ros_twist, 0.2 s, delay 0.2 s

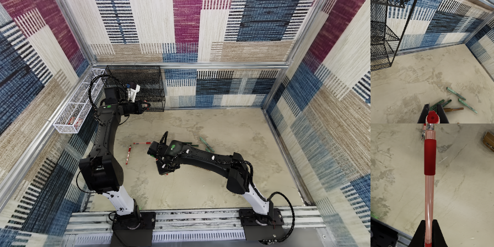R 206 155 119, 12 23 -97, 35 -92 -17, 8. L 472 244 319, 61 -66 -45, -48 -75 45, 9. Camera -119 58 888, 63 -1 -78, -3 -100 -1

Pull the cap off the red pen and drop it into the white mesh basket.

right_twist: {linear: {x: 0.065, y: 0.048, z: 0.056}, angular: {x: 0.61, y: 0.22, z: 0.31}}
right_gripper: {position: 0.000}
left_twist: {linear: {x: -0.086, y: 0.239, z: 0.113}, angular: {x: 0.44, y: -0.08, z: 0.84}}
left_gripper: {position: 0.000}
